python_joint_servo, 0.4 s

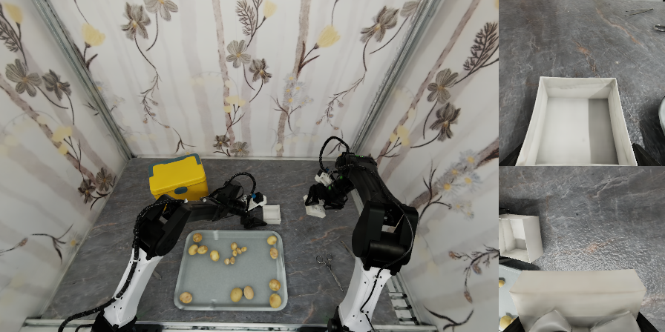R joints -10 118 102 -75 -23 -10, 395 -302 118, 3 39 -92, 1 -92 -39, 72. L joints -32 141 91 10 50 31, 406 -108 19, -1 -90 -44, -100 0 2, 80. Camera -44 -50 803, 68 0 -73, 1 -100 1
right.servo_j([-0.172, 2.059, 1.772, -1.316, -0.404, -0.183])
right.gripper.move(0.072)
left.servo_j([-0.561, 2.459, 1.581, 0.176, 0.864, 0.535])
left.gripper.move(0.080)

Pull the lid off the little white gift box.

right.servo_j([-0.171, 2.063, 1.758, -1.324, -0.435, -0.184])
right.gripper.move(0.069)
left.servo_j([-0.559, 2.455, 1.577, 0.190, 0.852, 0.525])
